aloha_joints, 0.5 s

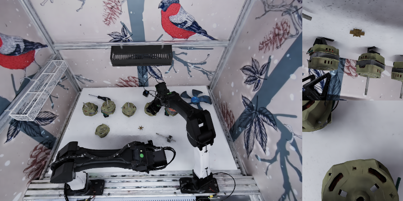R joints 23 115 93 -34 -15 -32, 453 -61 133, 38 46 -80, 84 -53 10, 93. L joints -80 100 77 -61 -49 87, 179 -7 165, 77 6 -64, -20 97 -14, 63. Camera -121 -56 880, 64 0 -77, -2 -100 -1
[-1.400, 1.744, 1.345, -1.063, -0.856, 1.517, 0.68, 0.408, 1.998, 1.626, -0.596, -0.266, -0.560, 1.00]

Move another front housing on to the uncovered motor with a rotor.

[-1.400, 1.744, 1.345, -1.063, -0.856, 1.517, 0.69, 0.410, 2.027, 1.591, -0.492, -0.254, -0.537, 0.99]
